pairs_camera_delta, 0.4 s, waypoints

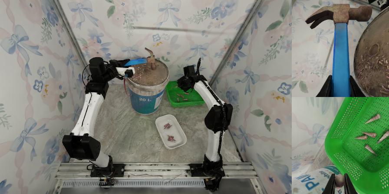R 269 -94 949, -11 2 99, 57 82 4, 14. L -97 -186 671, 69 -55 47, 19 76 62, 25. Camera 884, 1 -63 -78

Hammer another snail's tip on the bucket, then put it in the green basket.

R: position x=+8 y=+25 z=+79 rotation rx=-5.7 ry=+0.4 rz=-2.7 grip=-14 | L: rotation rx=+0.0 ry=-0.1 rz=+0.0 grip=-25
